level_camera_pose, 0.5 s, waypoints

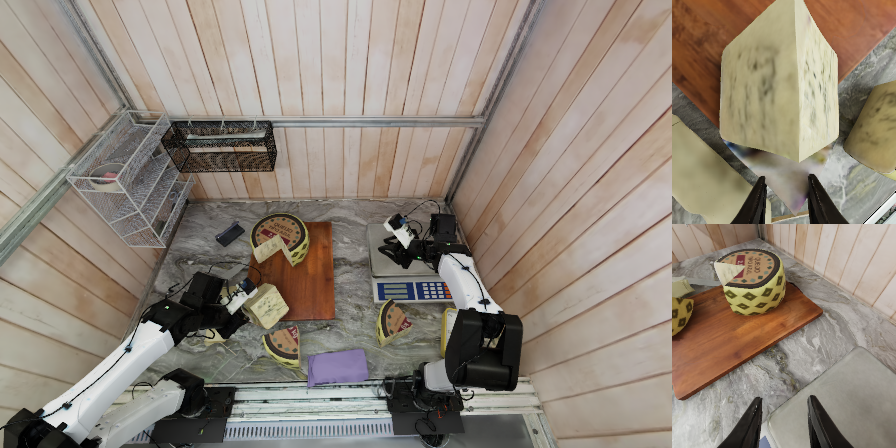R 149 693 484, -72 50 48, 56 1 83, 31. L -267 786 302, 32 88 34, 74 -1 -67, 32. Camera 890, 0 77 63, 100 0 0
R537673371428550548556501583031 L433696326532588534574499433032

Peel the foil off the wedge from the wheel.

R537673371428550548556501583030 L433696326533588535574499432059
